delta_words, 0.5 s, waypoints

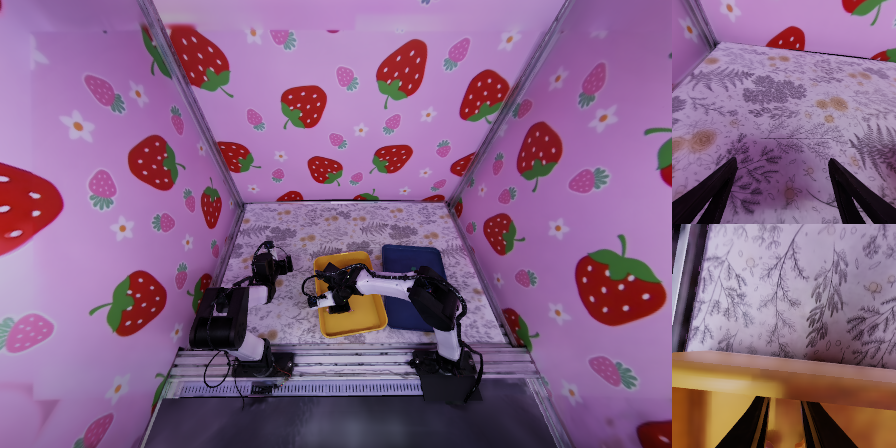R -22 867 288, -36 93 -11, -27 1 96, 30. L -249 825 485, -2 51 86, 100 -7 6, 93. Camera 889, 0 78 63, 100 0 0

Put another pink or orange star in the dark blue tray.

R left 2 down 1 near 1 tipaway 0 close 5 L right 0 tipaway 0
